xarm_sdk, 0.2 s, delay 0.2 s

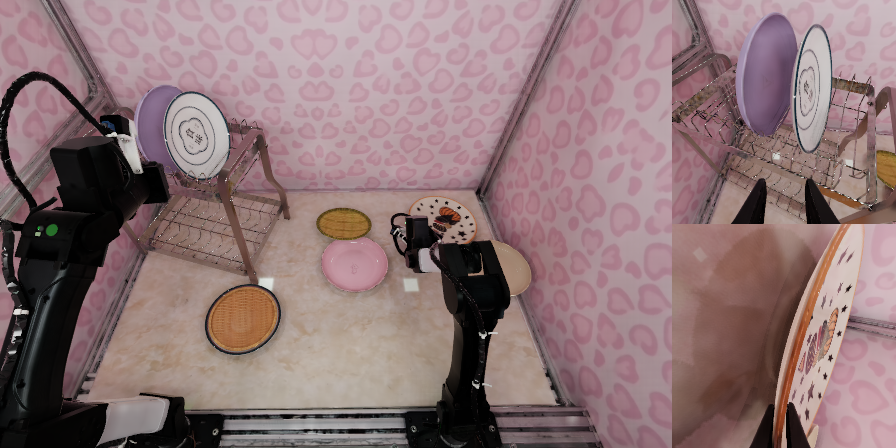R 504 -356 29, 66 -49 -57, 46 -33 82, 7. L 365 296 449, 93 11 -36, 11 -99 0, 30. Camera -130 -52 873, 64 0 -77, -1 -100 -1
right.set_servo_cartesian([504.3, -355.7, 28.5, 124.5, 0.8, 53.8])
right.set_gripper_position(60)
left.set_servo_cartesian([365.3, 296.5, 448.8, -179.5, -68.7, 6.0])
left.set_gripper_position(268)

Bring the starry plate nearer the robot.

right.set_servo_cartesian([506.6, -350.7, 29.3, 124.4, 0.3, 55.3])
right.set_gripper_position(0)
left.set_servo_cartesian([365.4, 296.5, 448.9, -179.5, -68.7, 6.0])
left.set_gripper_position(271)
